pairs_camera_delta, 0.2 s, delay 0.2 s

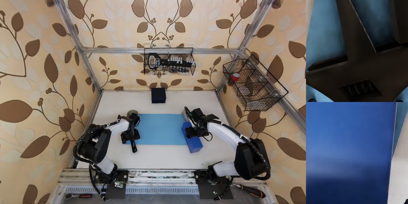R 280 225 863, -2 52 85, 99 -13 10, 92. L -154 274 902, -2 65 76, 94 -25 24, 73. Camera 881, 0 -64 -76

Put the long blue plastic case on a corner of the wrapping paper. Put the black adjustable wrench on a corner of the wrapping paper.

R: position x=-1 y=-7 z=-11 rotation rx=+0.0 ry=-0.2 rz=+0.0 grip=+1 | L: position x=+2 y=-9 z=-12 rotation rx=-0.1 ry=+0.4 rz=-0.1 grip=+3
